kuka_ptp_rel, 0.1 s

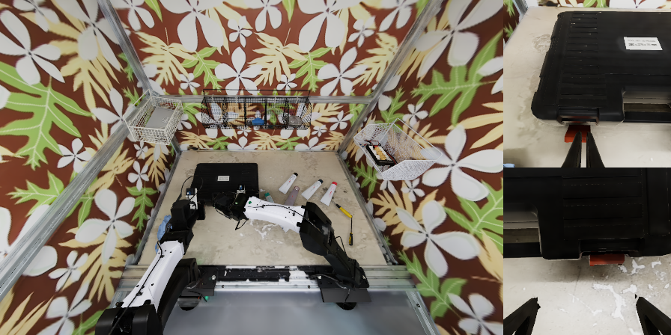R joints 64 131 111 -57 24 62, 269 111 74, 45 -1 -90, -1 -100 0, 93. L joints 4 51 15 0 1 1, 286 319 104, 81 3 -58, 4 -100 0, 6. Camera -45 63 797, 63 0 -78, 0 -100 0

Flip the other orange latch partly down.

R: GRIP(93.1)
L: PTP_REL {A1 0.09, A2 0.05, A3 -0.04, A4 0.15, A5 0.07, A6 -0.06}
L: GRIP(3.6)
